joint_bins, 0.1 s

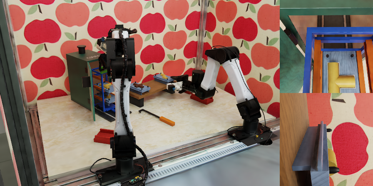R joints 6 126 47 80 -11 -90, 510 -213 98, 95 30 1, -1 0 100, 33. L joints -21 100 100 -51 -27 -31, 450 215 249, 67 23 -71, 33 -94 0, 46. Camera -699 577 632, 83 -40 -40, -43 -90 0

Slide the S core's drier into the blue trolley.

128 128 130 125 128 128 91 128 128 128 128 128 128 82
